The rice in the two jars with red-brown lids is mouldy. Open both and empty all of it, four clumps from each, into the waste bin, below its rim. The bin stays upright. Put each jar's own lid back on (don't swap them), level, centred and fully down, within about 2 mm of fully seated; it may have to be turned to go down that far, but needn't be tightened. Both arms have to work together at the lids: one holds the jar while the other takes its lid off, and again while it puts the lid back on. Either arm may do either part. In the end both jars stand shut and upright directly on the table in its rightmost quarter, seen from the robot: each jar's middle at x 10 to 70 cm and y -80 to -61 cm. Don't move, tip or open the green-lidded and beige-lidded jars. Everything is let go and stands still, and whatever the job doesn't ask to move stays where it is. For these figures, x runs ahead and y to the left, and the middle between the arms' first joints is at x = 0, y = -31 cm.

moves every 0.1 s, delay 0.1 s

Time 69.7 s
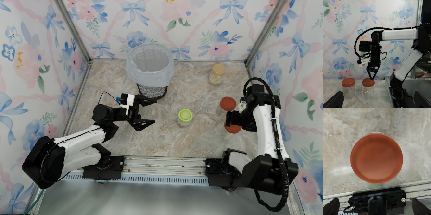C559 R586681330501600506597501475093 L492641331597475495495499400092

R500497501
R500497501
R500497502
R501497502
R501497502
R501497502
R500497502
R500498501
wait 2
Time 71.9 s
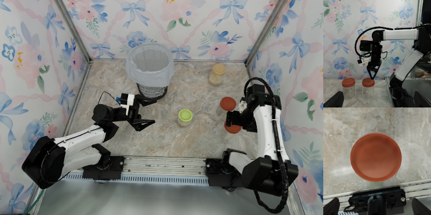C559 R586681330501600507597501475093 L492641331597475495495499400092

done
